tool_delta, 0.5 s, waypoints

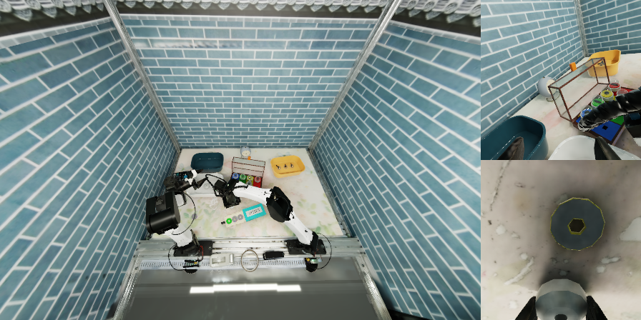R -51 869 340, -4 100 1, 95 4 30, 39. L -214 700 459, 81 -1 58, 57 26 -78, 57. Camera 891, 1 77 63, 100 -1 0

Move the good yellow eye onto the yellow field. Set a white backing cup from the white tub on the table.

R495509509496498501489 L500500500500500500501
